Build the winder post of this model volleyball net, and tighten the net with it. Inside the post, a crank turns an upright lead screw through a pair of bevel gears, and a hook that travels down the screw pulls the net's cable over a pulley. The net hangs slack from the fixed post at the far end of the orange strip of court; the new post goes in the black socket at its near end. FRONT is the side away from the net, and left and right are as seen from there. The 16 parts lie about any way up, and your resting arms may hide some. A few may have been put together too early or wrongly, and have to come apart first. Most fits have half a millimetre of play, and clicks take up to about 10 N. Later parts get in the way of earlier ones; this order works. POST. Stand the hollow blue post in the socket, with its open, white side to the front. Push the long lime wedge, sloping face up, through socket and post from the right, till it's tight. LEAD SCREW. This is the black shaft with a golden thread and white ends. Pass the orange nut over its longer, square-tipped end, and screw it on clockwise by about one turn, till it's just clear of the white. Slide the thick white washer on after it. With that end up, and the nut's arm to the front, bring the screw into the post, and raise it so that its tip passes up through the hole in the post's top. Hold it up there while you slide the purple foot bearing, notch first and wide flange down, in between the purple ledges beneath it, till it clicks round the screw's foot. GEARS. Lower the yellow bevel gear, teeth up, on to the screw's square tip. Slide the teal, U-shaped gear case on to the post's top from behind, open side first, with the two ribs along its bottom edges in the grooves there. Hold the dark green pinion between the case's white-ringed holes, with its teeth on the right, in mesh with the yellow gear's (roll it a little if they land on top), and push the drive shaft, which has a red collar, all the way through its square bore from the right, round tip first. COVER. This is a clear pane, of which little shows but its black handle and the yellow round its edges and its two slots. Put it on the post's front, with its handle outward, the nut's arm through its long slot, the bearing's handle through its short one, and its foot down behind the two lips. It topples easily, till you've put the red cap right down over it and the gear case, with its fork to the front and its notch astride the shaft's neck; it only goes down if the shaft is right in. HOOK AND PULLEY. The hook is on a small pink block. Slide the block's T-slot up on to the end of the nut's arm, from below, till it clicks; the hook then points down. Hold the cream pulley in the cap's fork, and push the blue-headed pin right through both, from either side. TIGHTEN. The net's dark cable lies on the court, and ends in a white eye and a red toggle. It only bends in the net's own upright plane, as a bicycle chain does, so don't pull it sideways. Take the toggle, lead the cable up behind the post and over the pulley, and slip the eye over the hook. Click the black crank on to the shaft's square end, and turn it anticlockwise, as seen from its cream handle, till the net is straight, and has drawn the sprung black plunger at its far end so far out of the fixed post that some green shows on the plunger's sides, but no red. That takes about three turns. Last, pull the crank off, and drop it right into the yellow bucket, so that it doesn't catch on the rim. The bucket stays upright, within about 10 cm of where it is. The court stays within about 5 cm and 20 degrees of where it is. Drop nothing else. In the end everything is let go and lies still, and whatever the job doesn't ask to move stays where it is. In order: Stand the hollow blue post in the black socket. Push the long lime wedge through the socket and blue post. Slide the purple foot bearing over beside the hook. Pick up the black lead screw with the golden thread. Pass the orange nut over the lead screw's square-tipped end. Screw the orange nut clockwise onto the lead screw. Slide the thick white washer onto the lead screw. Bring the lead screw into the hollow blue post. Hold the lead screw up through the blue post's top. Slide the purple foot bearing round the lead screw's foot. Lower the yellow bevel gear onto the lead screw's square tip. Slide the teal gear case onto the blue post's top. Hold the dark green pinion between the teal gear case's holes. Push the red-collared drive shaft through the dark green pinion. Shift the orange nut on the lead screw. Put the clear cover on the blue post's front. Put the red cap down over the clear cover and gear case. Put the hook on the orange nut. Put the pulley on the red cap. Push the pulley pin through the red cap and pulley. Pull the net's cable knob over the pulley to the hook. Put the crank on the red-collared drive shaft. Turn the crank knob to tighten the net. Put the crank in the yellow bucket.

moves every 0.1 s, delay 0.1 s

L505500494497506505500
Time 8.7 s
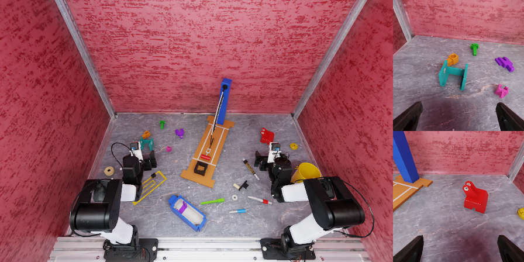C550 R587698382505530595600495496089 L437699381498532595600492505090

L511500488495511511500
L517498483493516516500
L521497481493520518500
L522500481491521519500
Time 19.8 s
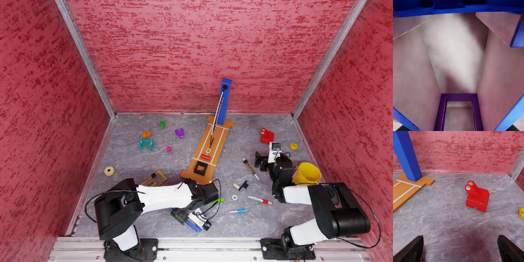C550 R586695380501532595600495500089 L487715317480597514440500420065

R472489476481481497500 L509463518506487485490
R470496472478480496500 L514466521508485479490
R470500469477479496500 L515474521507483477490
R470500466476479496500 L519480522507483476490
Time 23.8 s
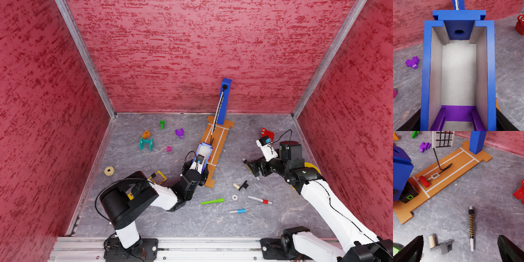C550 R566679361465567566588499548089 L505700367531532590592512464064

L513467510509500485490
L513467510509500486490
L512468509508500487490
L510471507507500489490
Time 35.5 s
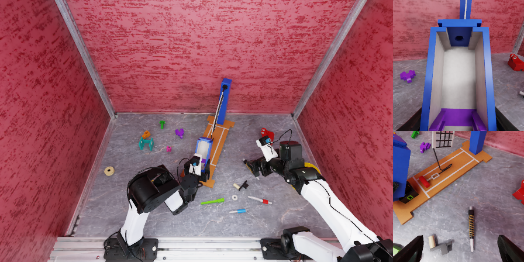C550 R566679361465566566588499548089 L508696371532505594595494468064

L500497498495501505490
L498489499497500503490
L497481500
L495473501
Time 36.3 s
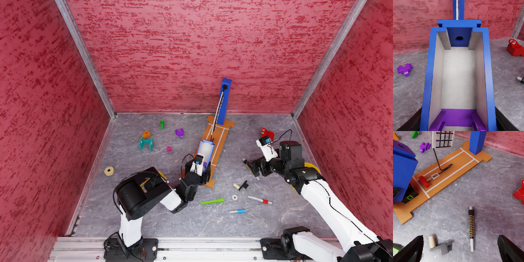C550 R566679361465566566588499548089 L509697369535518592593500464064

L496471504506496494490
L496469504507496494490
L495468505507496493490
L496470505507496494490
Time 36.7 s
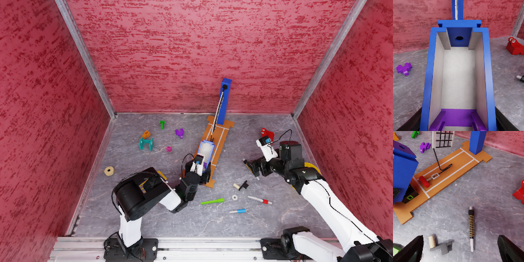C550 R566679361465566566588499548089 L510696369536518592593499464064

L496477504506497495490
L497487503504497497490
L497495501
L499498500
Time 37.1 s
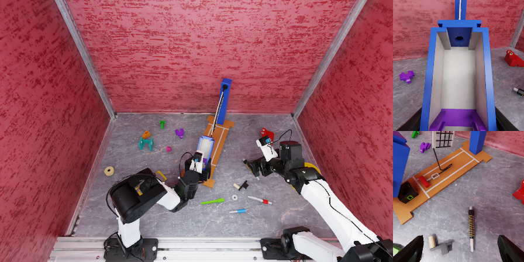C550 R566679361465566566588499548089 L509691370534512593594497466064

hold
hold
hold
hold
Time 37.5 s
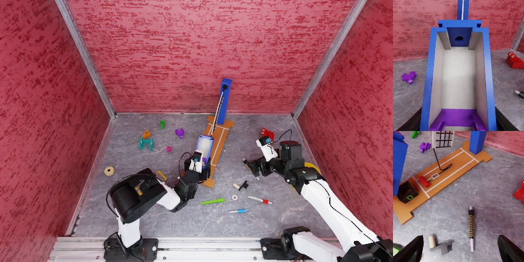C550 R566679361465566566588499548089 L509690370533511594594496467064

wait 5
L500505501
L499508501
L499509501
L500511500
L500512500
L500512499498501502490
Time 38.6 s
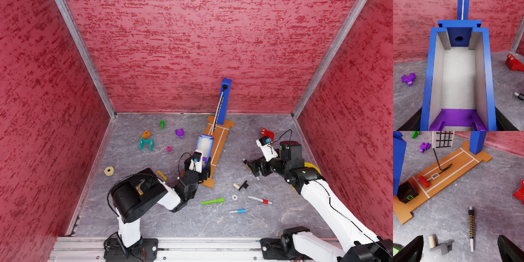C550 R566679361465566566588499548089 L509689370533509594594495467064

L500512499498501502490
L500512499498501502490
L500511499498501502490
L499508499
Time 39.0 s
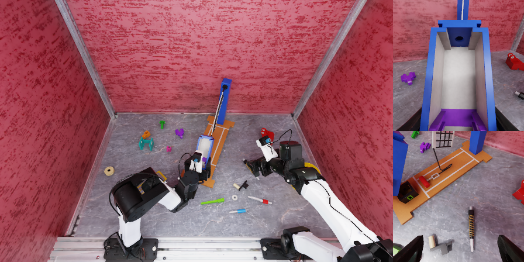C550 R566679361465566566588499548089 L509691370533510594594496467064

L499504499
L499503499
L499503500
L499502500
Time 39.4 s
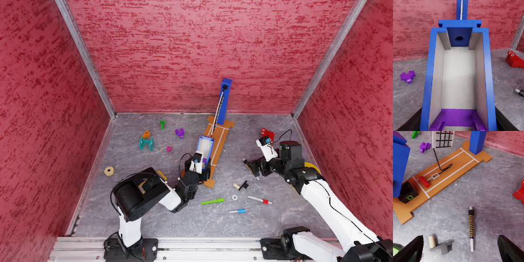C550 R566679361465566566588499548089 L509692370534511593594496466064

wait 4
L500500501
L500501501
hold
hold
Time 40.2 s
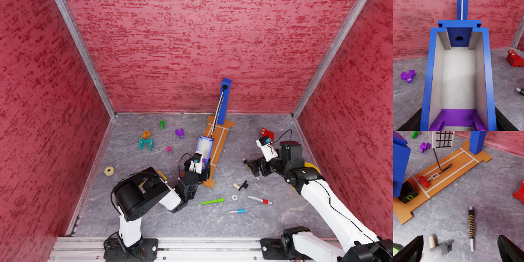C550 R566679361465566566588499548089 L509692370534511593594497466064

hold
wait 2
L501502501
L501504501
L501506501
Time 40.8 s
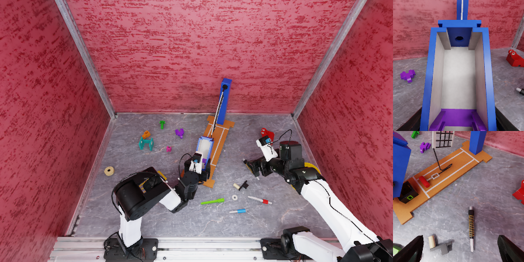C550 R566679361465566566588499548089 L509693370534511593594497466064

L500505501
L500504501
L500503501
L500502501
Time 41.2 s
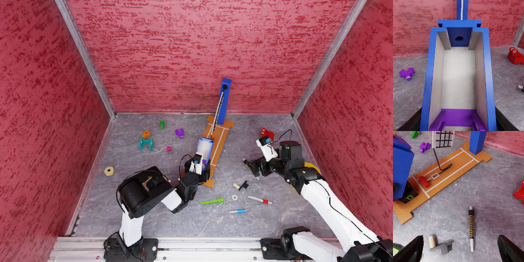C550 R566679361465566566588499548089 L509695370534512593594497466064

hold
hold
hold
hold
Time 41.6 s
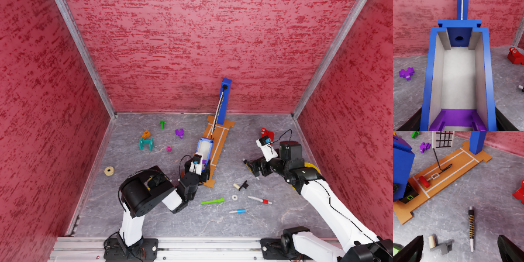C550 R566679361465566566588499548089 L509696371534511593594497466064

hold
hold
L500504499
L500507499501502500490
L500509499
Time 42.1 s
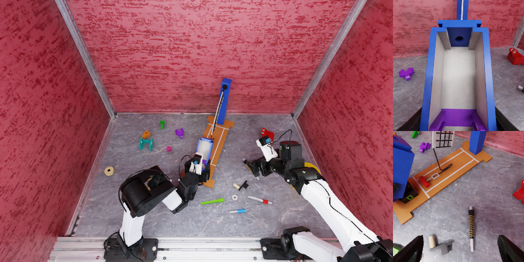C550 R566679361465566566588499548089 L509696371534511593594496466064

L500509499501503501490
L500507499502503500490
L500509499501503501490
L500511500500503501490
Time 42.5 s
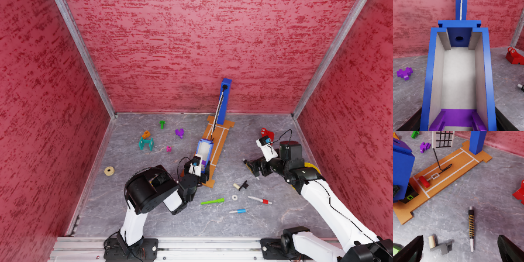C550 R566679361465566566588499548089 L509697370536508593593496465064

L501512501499502502490
L501512501498502503490
L501513502497502504490
L501513502496502504490
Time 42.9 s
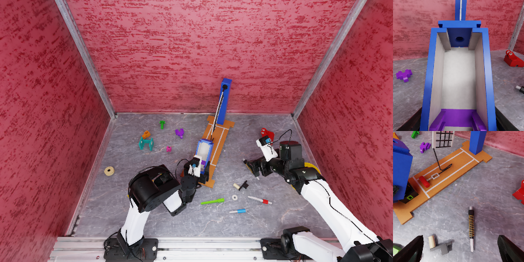C550 R566679361465566566588499548089 L508697370537505593593495464064

L501513502496501504490
L501513502496501504490
L501512502496501504490
L501512502496501504490
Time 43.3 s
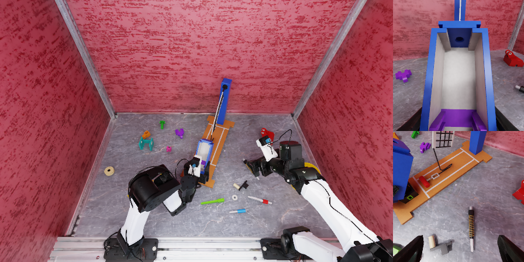C550 R566679361465566566588499548089 L509697370537505593593496463064

L501512501496501504490
L501512501496500504490
L501512501496500503490
L501512501496500503490
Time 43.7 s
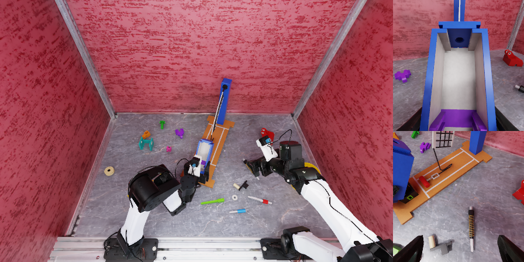C550 R566679361465566566588499548089 L509697370538505592593496462064

L501512501497500504490
L500511501497500504490
L500511501497500503490
L500511501497500503490
L500511501497500503490
L500511500497500503490
R495501504501500508460 L500504501497500503490
R490502509501500516460 L500496501497500503490
